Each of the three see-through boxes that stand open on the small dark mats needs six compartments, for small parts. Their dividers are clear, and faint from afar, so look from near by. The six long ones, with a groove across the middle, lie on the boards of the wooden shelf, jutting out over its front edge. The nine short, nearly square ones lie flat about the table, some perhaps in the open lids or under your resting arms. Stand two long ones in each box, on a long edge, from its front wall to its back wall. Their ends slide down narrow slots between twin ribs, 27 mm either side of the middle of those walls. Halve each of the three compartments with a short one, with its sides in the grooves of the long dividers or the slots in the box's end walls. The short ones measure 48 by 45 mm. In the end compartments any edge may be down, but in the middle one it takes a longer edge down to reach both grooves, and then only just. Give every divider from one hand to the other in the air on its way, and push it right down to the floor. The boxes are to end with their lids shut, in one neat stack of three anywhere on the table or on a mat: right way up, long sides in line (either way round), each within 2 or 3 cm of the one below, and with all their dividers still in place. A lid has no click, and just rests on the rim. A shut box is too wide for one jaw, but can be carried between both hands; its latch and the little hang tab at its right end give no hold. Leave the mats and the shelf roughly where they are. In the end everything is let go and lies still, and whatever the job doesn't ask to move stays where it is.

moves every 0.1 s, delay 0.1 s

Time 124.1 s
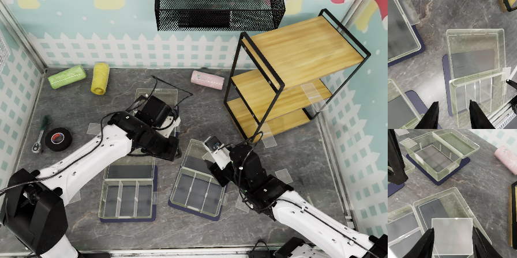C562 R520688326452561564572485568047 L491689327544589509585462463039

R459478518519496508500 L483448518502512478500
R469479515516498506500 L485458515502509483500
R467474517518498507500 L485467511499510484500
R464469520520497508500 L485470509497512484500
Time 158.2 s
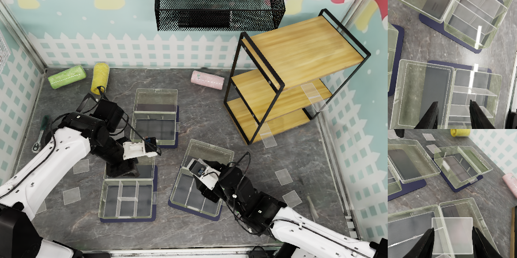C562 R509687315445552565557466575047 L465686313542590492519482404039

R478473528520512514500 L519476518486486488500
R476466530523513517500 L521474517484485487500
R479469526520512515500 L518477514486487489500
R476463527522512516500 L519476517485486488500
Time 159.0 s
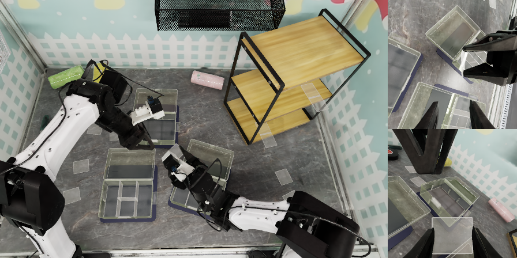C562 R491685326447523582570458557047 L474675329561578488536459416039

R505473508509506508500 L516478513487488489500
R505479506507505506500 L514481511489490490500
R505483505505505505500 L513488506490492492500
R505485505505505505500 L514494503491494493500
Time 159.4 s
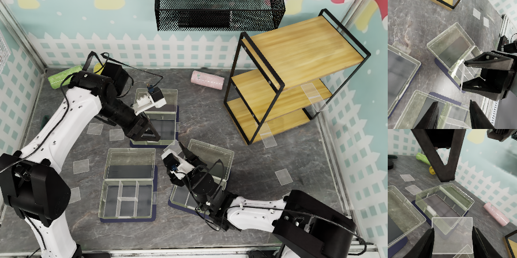C562 R491681327448517584573458554047 L478671334568573487540449424039

R504487504504504504500 L514497502492495494500
R502490503503502503500 L515498502494496494500
R501495502 L515498503495496494500
R500497501 L516499502495497494500
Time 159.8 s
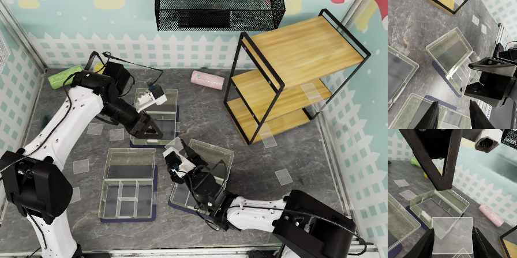C562 R492678328451512586577459550047 L480671335570570487543444429039

L515500501495497494500
L513502500495497495500
L510502499496498496500
L508500499496499496500
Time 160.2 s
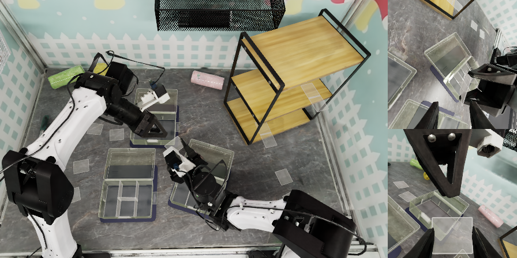C562 R492677329451511586577459549047 L483671336572568488544442431039

L506498499497500496500
L506498498497500496500
L505498498498500497500
L505498498498500497500
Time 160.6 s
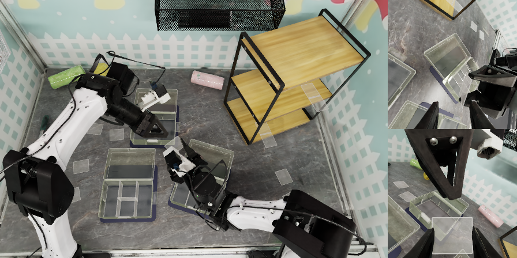C562 R492677329451511586577459549047 L483671336573567488544441432039

L504499498498500497500
L503500498
L502501499
hold
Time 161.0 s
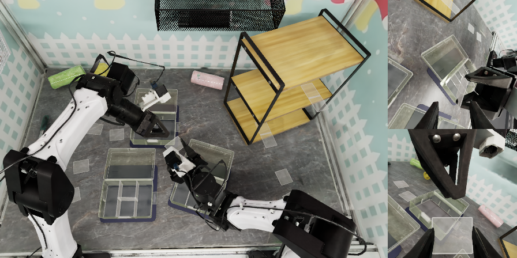C562 R492677329451512586577459549047 L484671336575565488542439433039

hold
hold
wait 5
L502502495505505498500
L505503491510510496500
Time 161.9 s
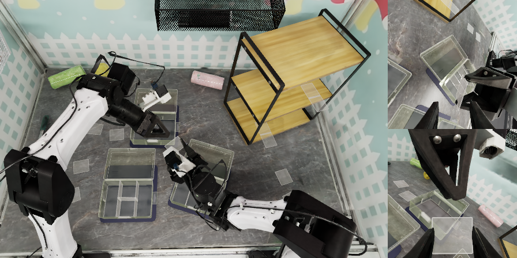C562 R492677328451512586577459549047 L485671336575565487542438433039

L508503487515515494500
L510498486519517492500
L508491491518513492500
L506489494514508494500
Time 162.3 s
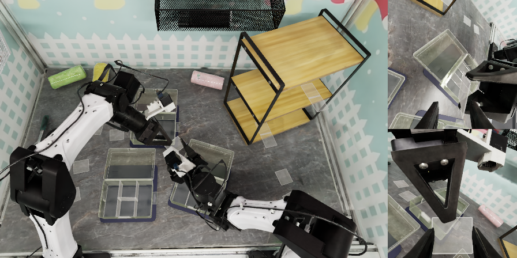C562 R492677328451512586577459549047 L487677332575564482531442425039

L506486497512505495500
L506488497509503496500
L506490496508502497500
L506490496507502497500
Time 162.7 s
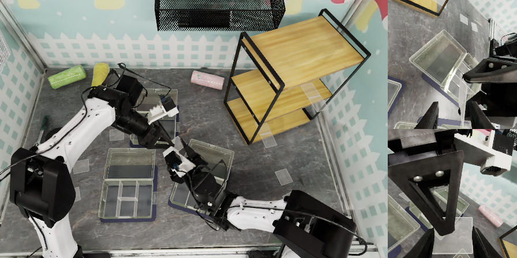C562 R492677328451512586577459549047 L489679331576563482526446420039

L506490497506501497500
L504488499506500497500
L502486499505500498500
L501484499505500498500
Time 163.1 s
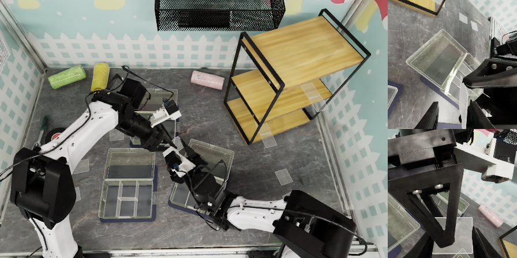C562 R492677328451512586577459549047 L491680330576563482525447419039

L500484499505500498500
L500484499504500498500
L500484499504500498500
L500486499504500498500
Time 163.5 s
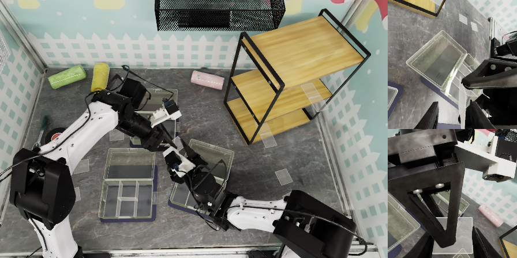C562 R492677328451512586577459549047 L491679330576562483524448418039

L500490500
L500496500
hold
hold
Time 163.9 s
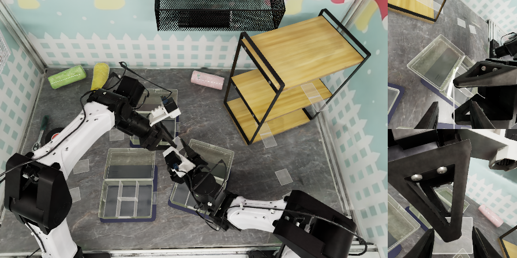C562 R492677328451512586577459549047 L491676329577562485524450417039

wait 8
L500502500499500500460
L500502500499500500460
L500502500499500501483
hold
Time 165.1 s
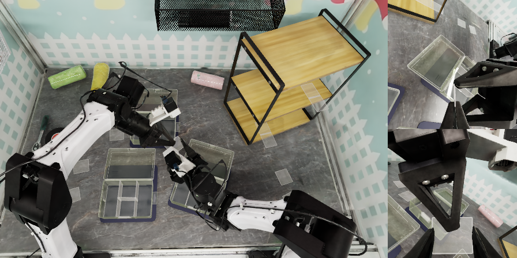C562 R492677328451512586577459549047 L491676330577562485524450417001

hold
hold
hold
hold
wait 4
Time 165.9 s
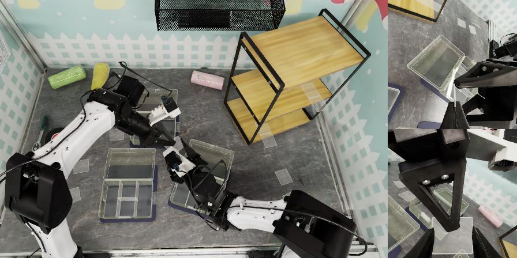C562 R492677328451512586577459549047 L491676330577562485524449417001

hold
R500501500500500500518
R500500500500500500518 L500501499
R500500500500500500511
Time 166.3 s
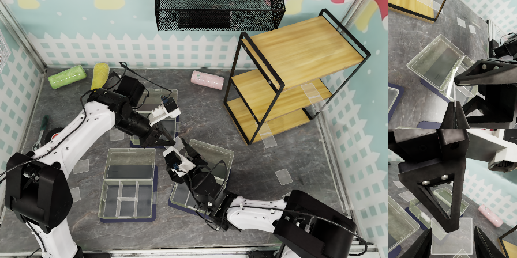C562 R492677328451512586577459549058 L491676329577562484524449417001

L500499502
R504500492 L500498503
R508499485 L500498503
R521502477498504501500 L500498502
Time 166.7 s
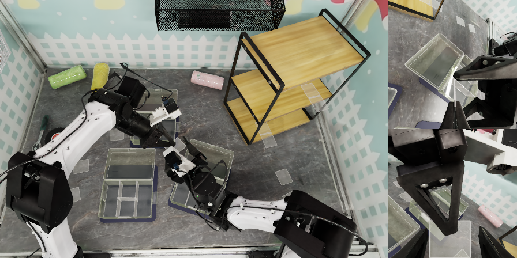C562 R492676328450511586577459549064 L491677329577562483524448418001

R531507471495509502500 L500498502
R530510478494510502500 L500498502
R533515490491515503500 L486499496504502504500
R536521499489519504500 L473500489507505509500
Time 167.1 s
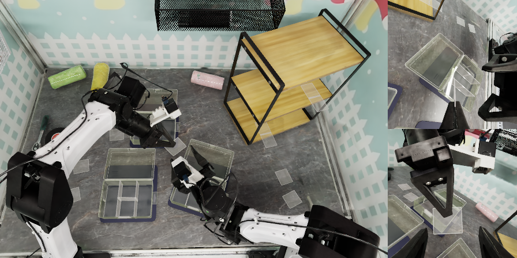C562 R498672320454509588581465546064 L491677329576562483523449417001

R532524500489517503500 L471500486507505510500
R534526499488518503500 L464501479509507513500
R537525499487519504500 L461504472510509515500
R534523498488517503500 L465506472508508514500
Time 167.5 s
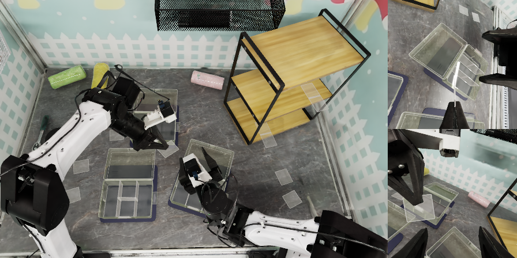C562 R505675321465513593589473537064 L484678326570570484523457413001

R536524497488518503500 L462509472509509516500
R538527497487520503500 L460511472509509518500
R534526497489518502500 L463510474508508516500
R536524498488519503500 L461510473509509517500
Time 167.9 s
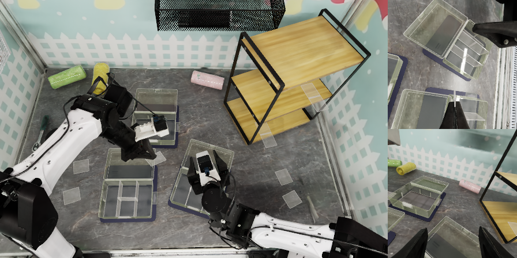C562 R513677321478521595595483525064 L476680319558580485521468408001

R538521498488520504500 L459511472509509518500
R534517499490518504500 L463510475508508516500
R536515499490520504500 L461510475509508517500
R538517499489521504500 L459511473509509518500
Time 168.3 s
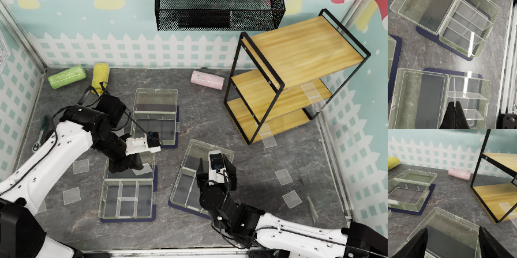C562 R521681320490529595599492513064 L467682312545589488516478404001

R534515498491519503500 L463511476508508516500
R537515497490519503500 L462510476508509517500
R540516496490520503500 L460511475509509518500
R536513496491518502500 L464511476507508517500
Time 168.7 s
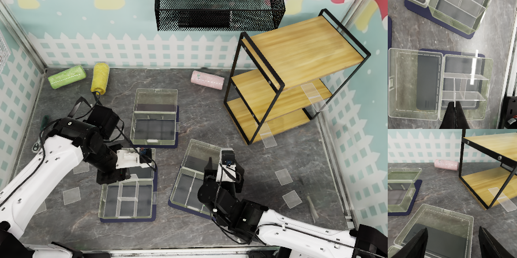C562 R529684321503538592600499497064 L457685305531595493511489401001

R535513495491518503500 L464517476507507515500
R535514495490518503500 L465523478506506513500
R535513495490518503500 L466527477505506512500
R538514494488519504500 L475517486504504509500
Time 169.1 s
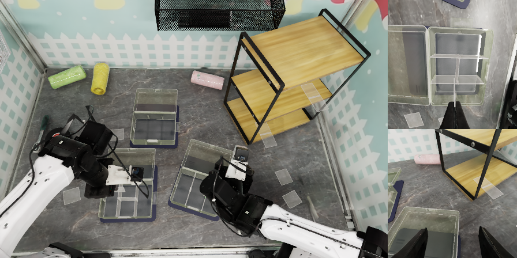C562 R537686322515546588598505480064 L448690297518598496505495400001

R540516492487520505500 L485508496504502505500
R544518492485522506500 L491503501503501503500
R545518490485523506500 L492503498
R544518489484523507500 L493503496
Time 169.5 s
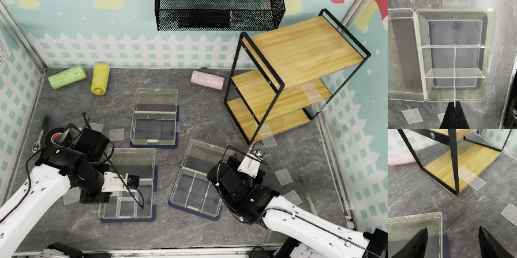C562 R548688323528556578591511460064 L445692296514599499502499400001

R543519488483523507500 L493503495
R542520487482522507500 L494502495
R541521487482522507500 L496501497
R540522486481521507500 L498501498
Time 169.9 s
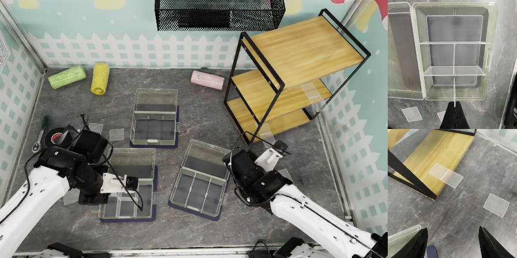C562 R560690323537568563577516438064 L444693296513599500502500400001

R539521485481521507500 L499501498
R538520485481521507500 L500501498
R537519484481521508500
R536519484481520508500
